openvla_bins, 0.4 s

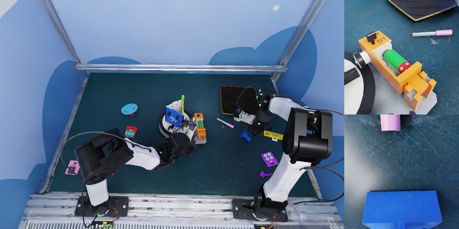R 381 89 925, -2 54 84, 61 -65 44, 26. L 89 95 861, 55 -34 77, 80 50 -34, 9. Camera 847, 0 -57 -82

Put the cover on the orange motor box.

128 128 128 127 127 128 45 128 128 128 128 128 128 26
